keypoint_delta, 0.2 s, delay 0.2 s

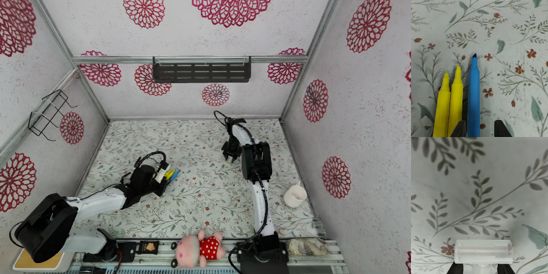R 124 859 560, -8 99 -12, 89 1 -46, 32. L -198 819 415, 43 69 58, 81 -1 -58, 26. Camera 875, -1 77 64, 100 1 0

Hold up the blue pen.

R500500500496500502504500498 L500503501500503498492502502
